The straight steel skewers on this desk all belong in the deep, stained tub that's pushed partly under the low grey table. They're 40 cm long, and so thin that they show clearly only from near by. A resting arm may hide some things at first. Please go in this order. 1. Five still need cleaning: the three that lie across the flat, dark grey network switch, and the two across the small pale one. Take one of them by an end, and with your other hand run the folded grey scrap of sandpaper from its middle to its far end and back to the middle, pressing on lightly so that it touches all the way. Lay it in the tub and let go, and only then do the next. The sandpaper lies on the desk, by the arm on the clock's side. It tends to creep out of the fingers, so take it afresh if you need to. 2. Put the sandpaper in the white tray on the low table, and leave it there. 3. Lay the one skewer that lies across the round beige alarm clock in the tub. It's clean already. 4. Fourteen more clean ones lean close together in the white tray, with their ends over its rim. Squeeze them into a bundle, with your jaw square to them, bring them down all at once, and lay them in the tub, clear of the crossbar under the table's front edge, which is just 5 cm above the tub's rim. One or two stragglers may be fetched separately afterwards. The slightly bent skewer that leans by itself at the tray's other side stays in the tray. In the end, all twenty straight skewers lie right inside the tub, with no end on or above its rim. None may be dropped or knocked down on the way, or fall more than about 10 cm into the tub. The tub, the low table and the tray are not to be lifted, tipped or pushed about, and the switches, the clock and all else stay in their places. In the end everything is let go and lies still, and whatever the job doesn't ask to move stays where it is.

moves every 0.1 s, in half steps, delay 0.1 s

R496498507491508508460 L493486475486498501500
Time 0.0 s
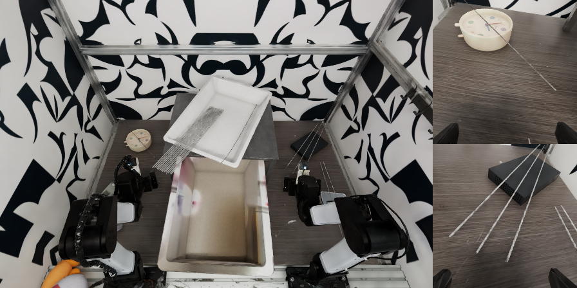C553 R591712370525549584597481483091 L424708371493548587599491513091

R490494513480514514460 L486470448471498502500
R493490517483516513460 L486464453474498501500
R490482517481520517468 L483458446468498502500
R492494507472524521478 L484480433453498501500
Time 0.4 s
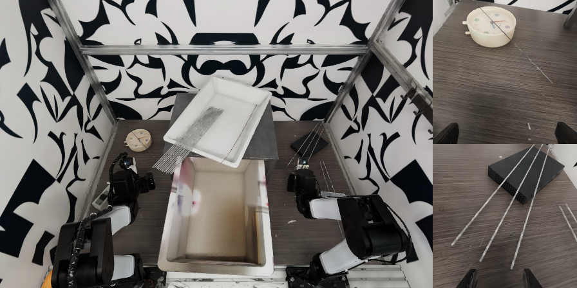C553 R590711373526557578597484480029 L422702366491555583599493516091

R495498501477520516493 L489496436456500500500
R494494503473524519500 L484490428454500499500
R492502498467526520500 L483496418450500499500
R488498505464528523500 L476496405444500497500
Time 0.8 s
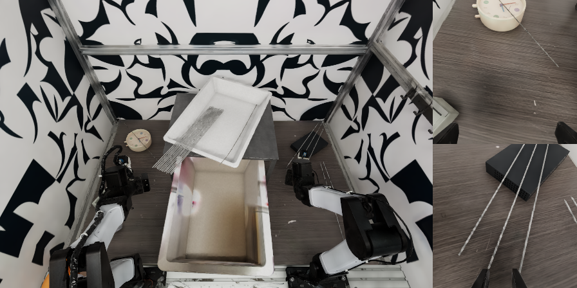C553 R588709376527568568596491472023 L419699357489572569598496519091

R485502505461530524500 L478490402443500495500
R485514494454530527500 L479500397442500492500
R481518489452530527500 L481508394440502488500
R480516486452528530500 L482514392441502486500
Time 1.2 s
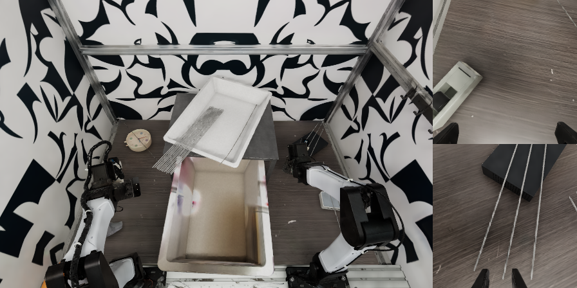C553 R586706382526580554592497460023 L413696345489586549597499524091

R480512483452528530500 L482516392439502485500
R481512482454528527500 L487516400444502486500
R483512478456526523500 L491512409450502487500
R489512475460524521500 L492508422456504488500
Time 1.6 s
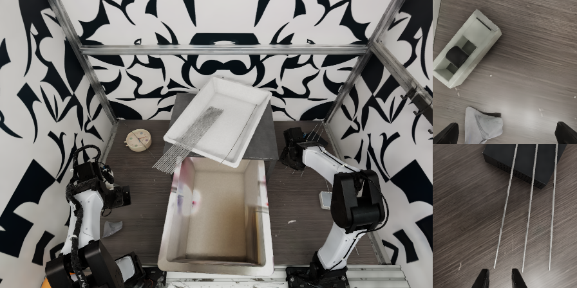C553 R582705386520591537587501450023 L408699333494596526596499526091

R497512470469518514500 L496502442468504491500
R498508471474514513500 L498500452474504494500
R496506475477512512500 L497498457478502494500
R495504485480512511500 L495498458477502496500
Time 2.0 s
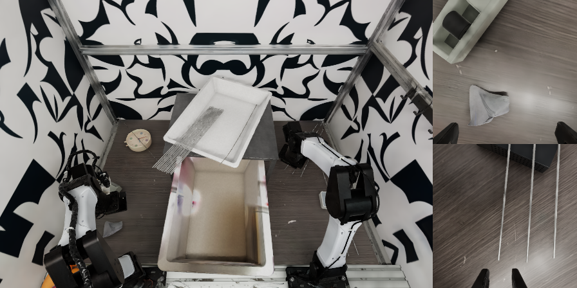C553 R581706385517595526583500445023 L407700327498599514597498526091

R495504488481512510500 L493496461479500497500
R497506485482510508500 L495496465480502498500
R497504485482510508500 L495496465481500496500
R497504485482510508500 L495496465481500496500
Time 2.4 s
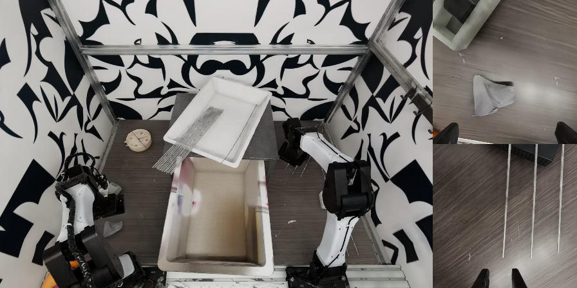C553 R580705386514597521581501442023 L406700324499600508596499527091

R499502486483510509500 L494496466481500496500
R500504484485508505500 L498494471486502496500
R502506480486506504500 L501492478488502497500
R501506482489504503500 L504492481489502498500
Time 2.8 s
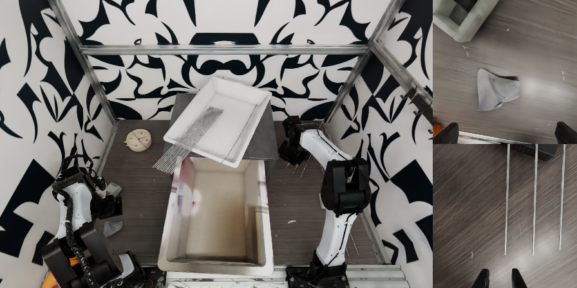C553 R580705386512598517580501439023 L405700322500600504596499527091

R502506485492504502500 L503492483491502499500
R501506487492504502500 L503494483492502498500
R502504489493502500500 L503494483492500498500
R502504492 L504494486494500499500
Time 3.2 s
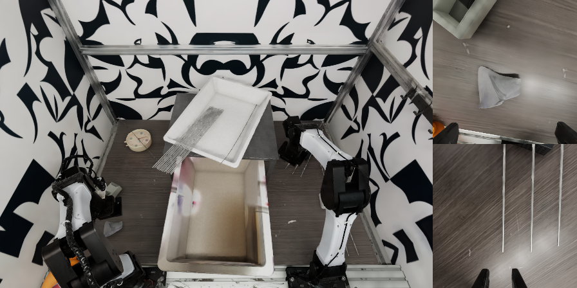C553 R580706385512598514579499439023 L405700321500600502596499527091

R502500497 L503496490
L501498494
hold
hold
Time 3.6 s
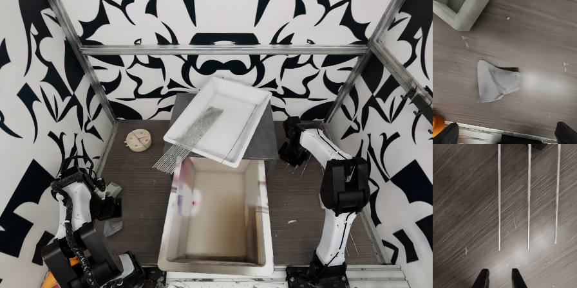C553 R580706384512598513579499438023 L405699320501600500596500527091

hold
hold
L496530502501504498500
L491560504501506498500
L494566503500506496500
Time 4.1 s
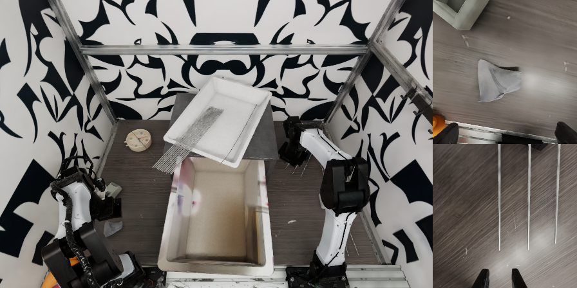C553 R580706384512598513579499438023 L405700319500600500596500526091

L495576504500508496500
L492570509505508499500
L491568511505508499500
L495556509505506499500
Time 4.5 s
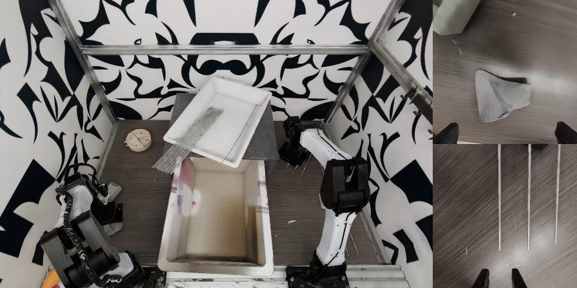C553 R580706384512598513579499438023 L403712319502600497597499523091

L498546511505504499500
L501540510507504500500
L503540506
L505538503
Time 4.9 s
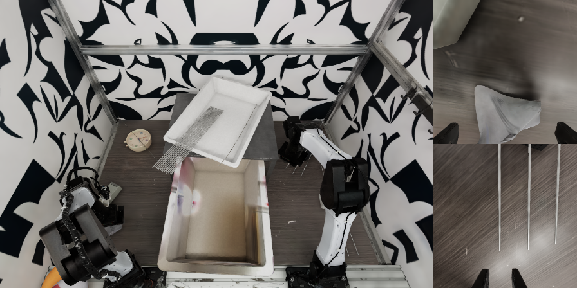C553 R580706384512598513579499438023 L402717320501600499598499521091

L508534502
L508530502
L509528501
L509528501
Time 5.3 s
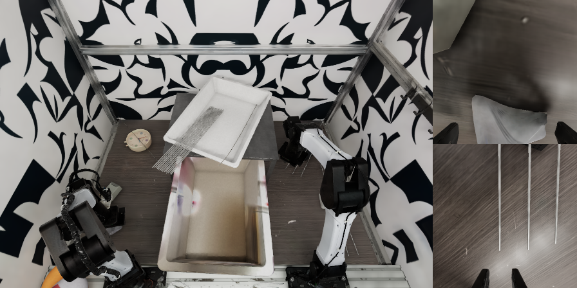C553 R580706384512598513579499438023 L402720320500600499598500521091

L512528500
L513524498
L513520498
L513516498
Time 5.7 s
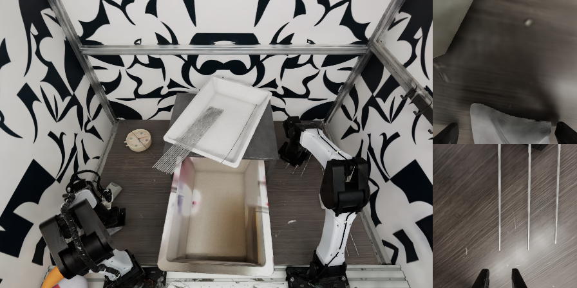C553 R580706384512598513579499438023 L401722320500600499598500521091

L513514498501500494500
L514514496501500494500
L514514496500500493500
L512512495
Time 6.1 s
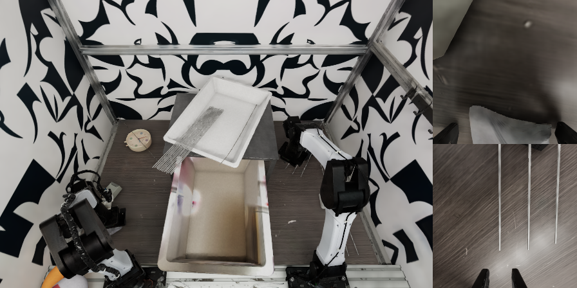C553 R580706384512598513579499438023 L402722320501600500598499521091

L508508498
L507506500
L507506500
L507506500
L508506498
L507506500
L508508498
L507506500
L507506500
L507506500
R509520512 L505506499499500497495
R516536523 L503504499499500497495
R521546528 L503502499500500496493
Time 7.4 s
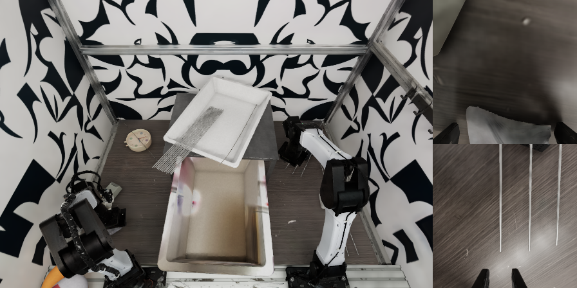C553 R580708386512598513579499438023 L402723320501600500598499521087

R519544523 L503502499500500496493
R512534519 L504502500500500496493
R507524516 L506502501500502496493
R506522513 L508502502500502496493
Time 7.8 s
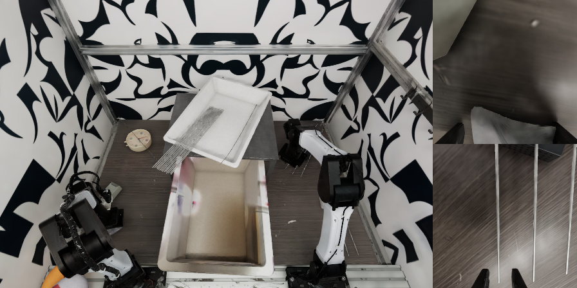C553 R583714389512598513578498438023 L401723320500600500598500522078

R506524506 L511502502500502496493
R503526502 L511502502500502496493
R502526497 L509502501500500496493
R501528494 L507502500500500496493
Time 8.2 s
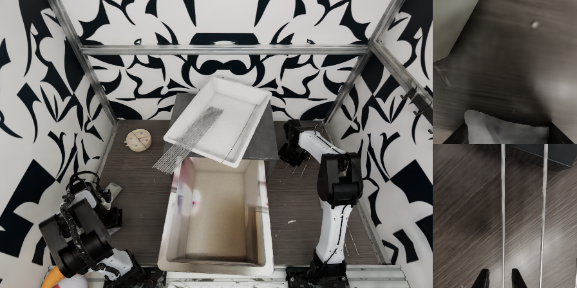C553 R584716391512598515578500438023 L401723320500600500598500522068

R502530489 L507502500500500496493
R501528487 L508502498500500496493
R502522485495500501500 L506502497498500496493
R502518485 L506502497498500496493
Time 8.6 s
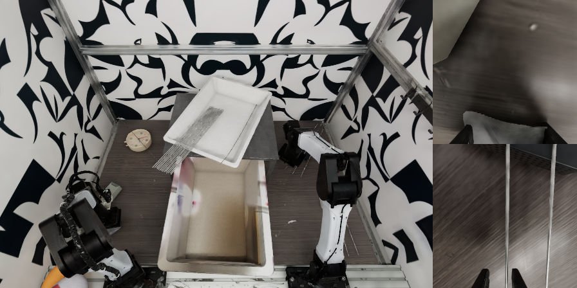C553 R583718391512598516578500438023 L401723321501600501598499522061

R502516485495500501500 L506502497498500496495
R502514485 L506502497499500497495
R500508493 L506502497499500497506
R498504496 L506502497
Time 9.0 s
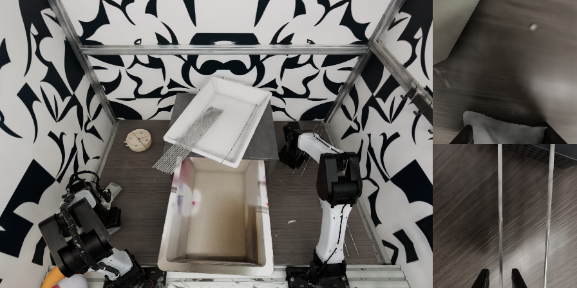C553 R584720390512598514578499438023 L401723321501600501598499522061

L506502497
L506502497
L506502497
L506502497
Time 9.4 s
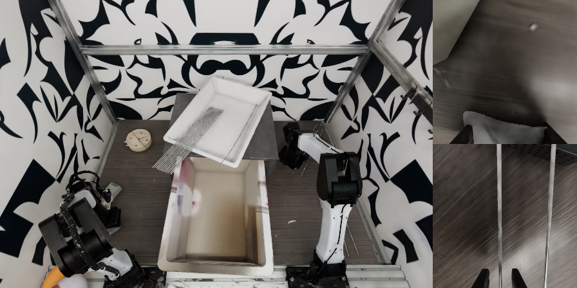C553 R584720390512598513578499438022 L401723321501600501598499522061

L506502497
L506502497
L506502497
L506502497
L506502497
L506502497
L506502497
L506502497
R500500500500500500478 L509472496
R501500498500500500478 L512442495
R501500498500500500492 L510414494
L495412501503500506500
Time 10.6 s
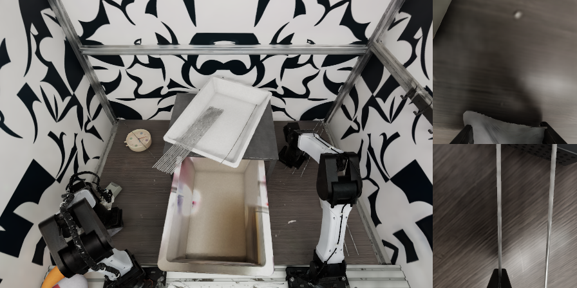C553 R584720390512598513578499438002 L404719319508600499597493522061

R499462486504500498500 L492388521515494511500
R497426473506500494500 L498372531522488510500
R496388456511496493499 L506354550533482510500
R499354451517494491499 L510346562542476508500
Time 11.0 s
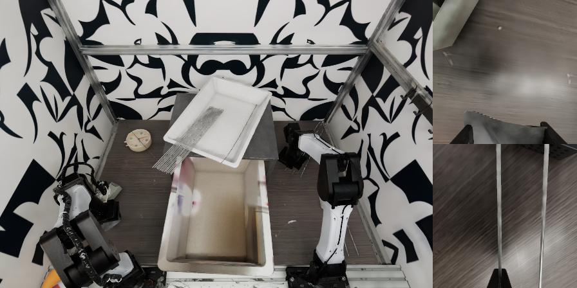C553 R584717386512598512578498438002 L405703324507599509597491523061

R500334444521486491499 L521348559546474501500
R503332439523480492499 L527348553548472498500
R508348419519476490499 L535344543550474494500
R508362407518472489499 L543338537552476493500
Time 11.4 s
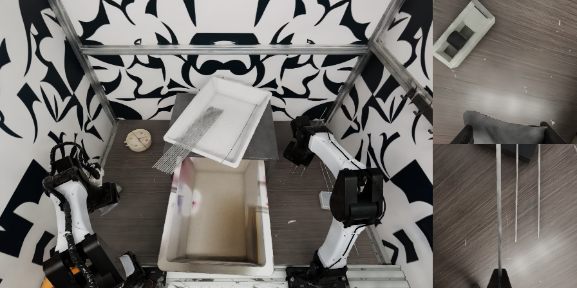C553 R583692378512596525583505444002 L411682333509595531594481530061

R509372394518468489499 L552338521553480489500
R508378391518466489499 L559338506552482486500
R505400396518468489499 L557358494545486487500
R500422405517470491499 L553376489539490488500
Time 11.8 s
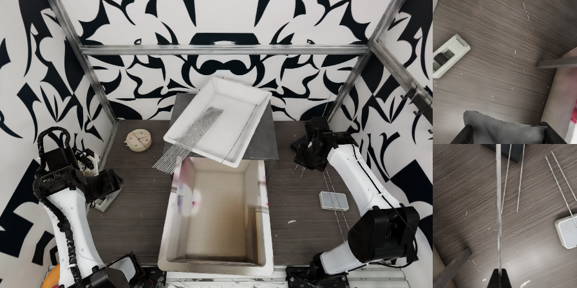C553 R584674362511592537590506458002 L420661335514584553589466530061

R494444411514472492499 L549390487535494488500
R493460436508476493499 L534414490527494493500
R483462437510476494499 L535414488529496494500
R475462435512472495499 L541410485531498495500
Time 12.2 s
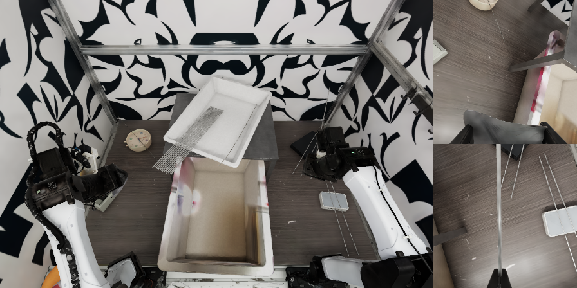C553 R584667351509590542595505469002 L428651333522576561585454527061

R467462421514468496499 L550398483535498495500
R474462437514476499499 L539408485533498499500
R468468440512476500499 L540412484533498496500
R458476441510474499499 L544416484532500493500
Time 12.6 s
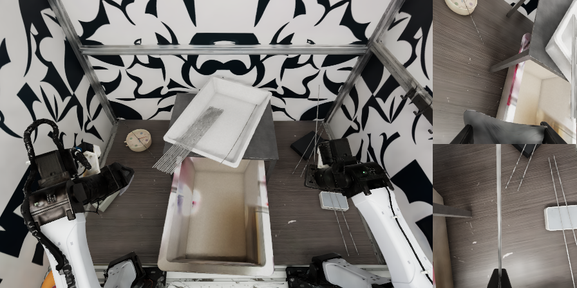C553 R579662340504587548598505483002 L436641330528568568582446520061

R449478433510470499499 L555410481535502492500
R465478445510478499499 L541416485534500494500
R466480450511482502499 L539416488535500495500
R459484451509482501499 L542418495536500493500
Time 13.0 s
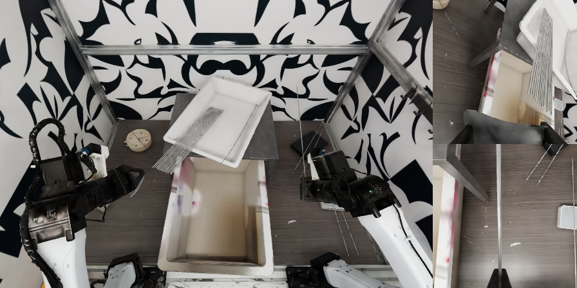C553 R570660331494586550600505502002 L446635325538561569578439511061

R444486444509478501499 L556416495540504491500
R462486457508486502499 L531424502538494494500
R464486463510492503499 L522434510536490491500
R461486463509492505499 L523442520533488487500
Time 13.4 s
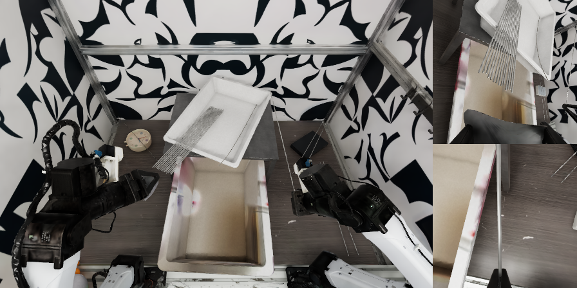C553 R561660323487586549598505518002 L458631321551554567575434497061

R443486455509484505499 L539442520534494485500
R462486471508492507499 L525436521536490486500
R466484466509494508499 L521430519535486479500
R466480459510492510499 L528430516535486472500
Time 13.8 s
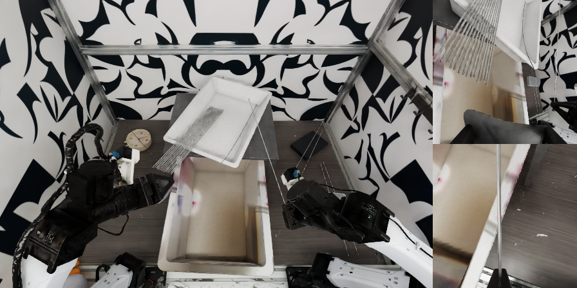C553 R551660315479585548595506531002 L467632320559552562572431489061

R453480445509484512499 L545432506534494466500
R468480463507492511499 L530428513533488468500
R474478462507494511499 L523420511529484462500
R473476454508490514499 L526416503528486456500
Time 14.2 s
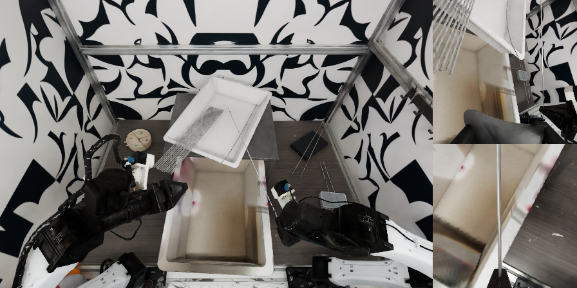C553 R544660305471585544589508544002 L477633317567546558566427482061

R469472442509484517499 L535418492524490454500
R477472459507492516499 L521418500521486457500
R485472470507496516499 L510416506519482455500
R489470475507498516499 L502416508516482456500
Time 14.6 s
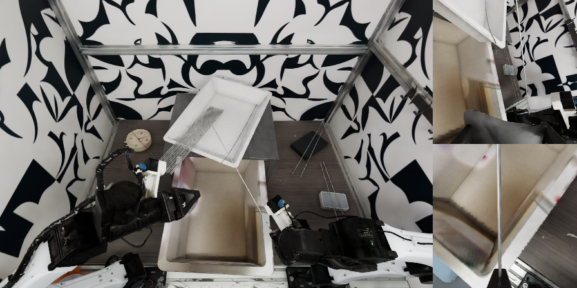C553 R539660294463584540582509556002 L486633311575540553558422476061

R489468475506498517499 L500420504513484457500
R491470479504498516499 L497420505512484459500
R494470490504502516499 L492424509513484461500
R495470493505502515499 L490424510512484463500
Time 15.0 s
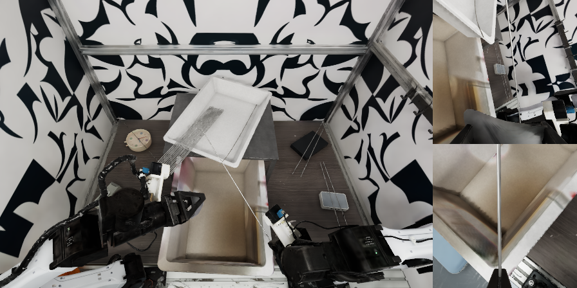C553 R538659288458583538578511562002 L489632308579535551552418476061

R496472495505502515499 L487426514514484464500
R494472494505502515499 L488426512514484464500
R493472496504502514499 L490428510511484465500
R493472496504502514499 L490426510511484465500
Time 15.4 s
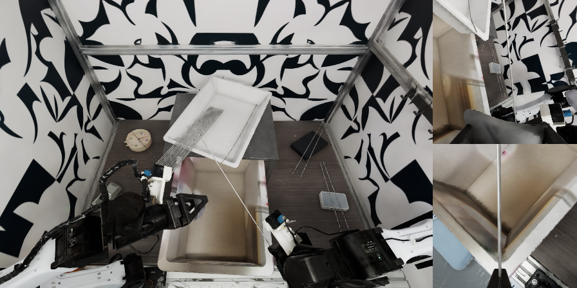C553 R537659285456582536576513564002 L491632306581533549549416476061

R496472502505504512499 L485426514511484465500
R497472505505506512499 L481428521512482468500
R498472511505506512499 L478430522513482470500
R498474511505506512499 L476428521513482470500
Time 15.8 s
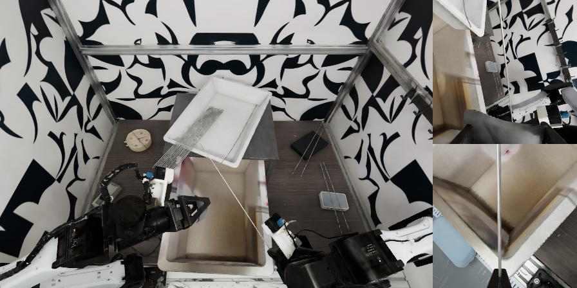C553 R536659284455582536575513565002 L492631306582531549547415476061

R500474512505506512499 L476430521512482472500
R500474512505506512499 L476430521512482472500
R499478509503504511499 L480436518511484474500
R499486506503502506499 L486448515508488479500
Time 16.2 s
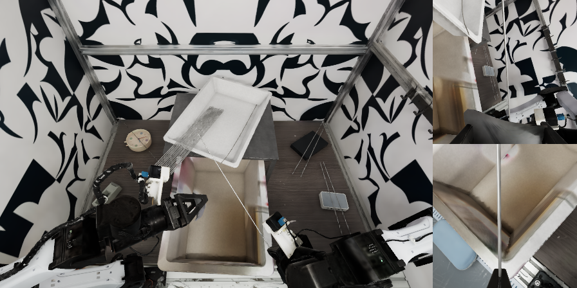C553 R536657285454580538576514564002 L490628307581525553543413475061

R501492503 L494460510506492485500
R500494500 L497472505503496490500
L497480501502498492500
L498488499
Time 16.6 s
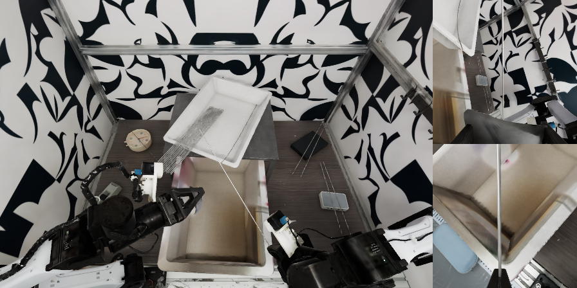C553 R536656286453579539576514563002 L489623309580518557538411475061

L501496498
hold
hold
hold
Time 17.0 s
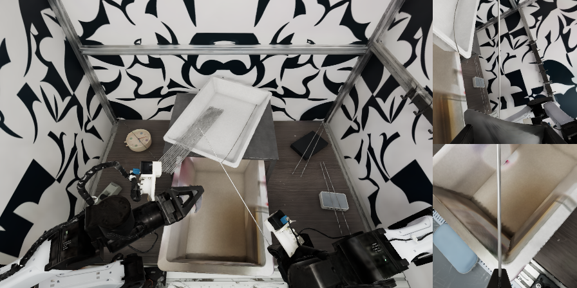C553 R536656286452579539576514563002 L489623309580517557537411475061

L527516497501502503500
L554528499
L557532501
L569552508500498507500
L573554510500496507500
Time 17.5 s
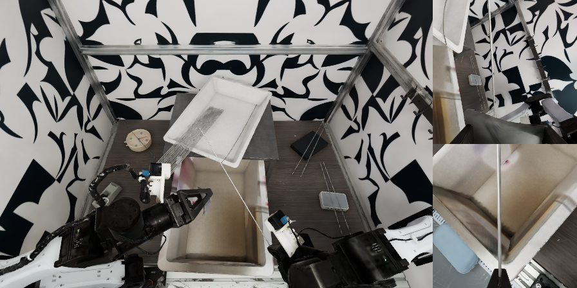C553 R536656286452579539576514563002 L497625308582517555537411473061

L560542507
L565542508
L568542507
L557540505
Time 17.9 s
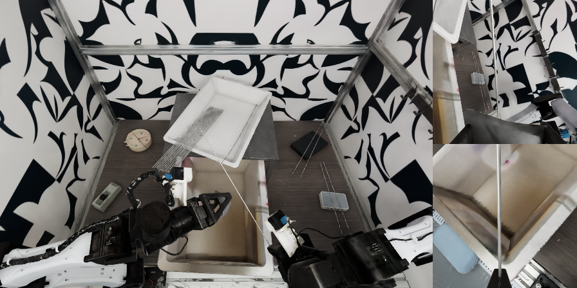C553 R536656286452579539576514563002 L508631308581519555539412473061

L552536510
L548530517
L547528523
L544532528
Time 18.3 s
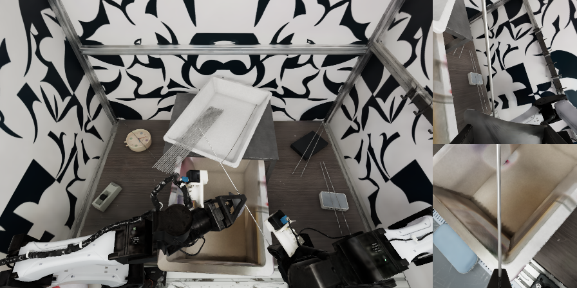C553 R536656286452579539576514563002 L517634309581518555539412473061

L522522529
L504510528
R493498496 L485498542
R491498495 L473486554502500504500
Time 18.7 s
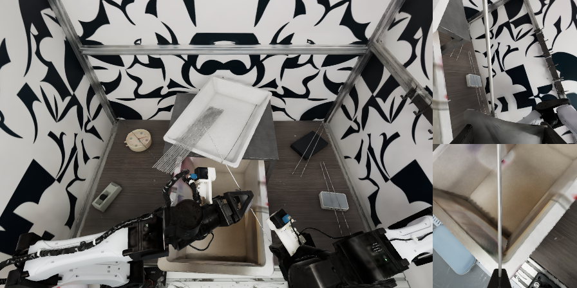C553 R537656287454579541578514561001 L519635313581518555538411474061

R491498492499494502499 L462474566504498505500
R490500490497494501499 L459468566505502507500
R489502491497494501499 L473482542504504509500
R492504491498494499499 L475486539501508510500
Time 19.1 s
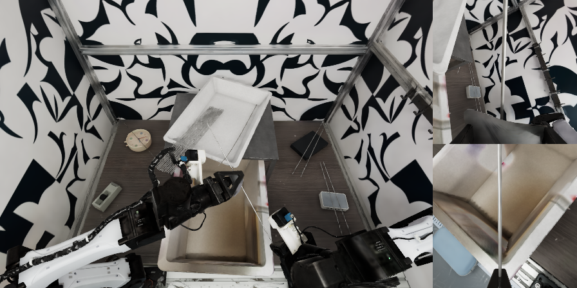C553 R537655287452578541578516561001 L512627325579515559536410474061

R493504492499494497499 L475490543500508512500
R498506492498494496499 L476492546500506512500
R500506493498494496499 L476490549500506512500
R502506497500496496499 L481492549498510511500
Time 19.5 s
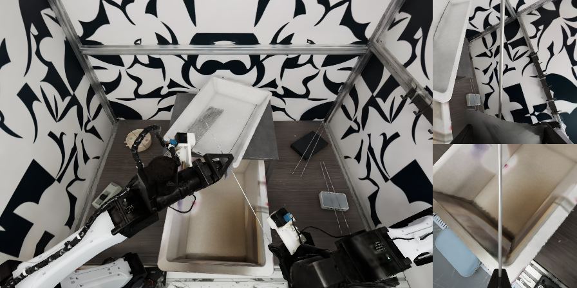C553 R536654287451577540577517561001 L506622332580515559536411473061

R502506497500496496499 L482496547498508511500
R502506497500496496499 L480492551498508511500
R504506498500496496499 L480490551497508510500
R504506498 L484494544498506508500
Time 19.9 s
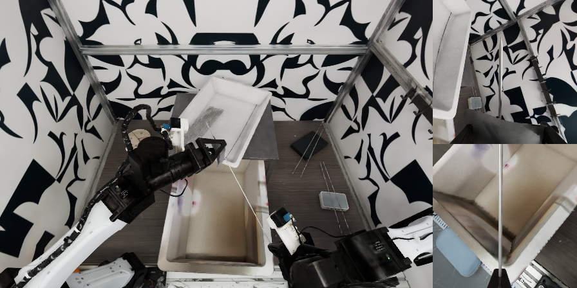C553 R536655287451577540577517561002 L501616341579516559537411474061

R504506498 L484496544498506508500
R504506498 L483496546498508508500
R503504499 L481492549499506506500
R503504499 L483494546500506507500
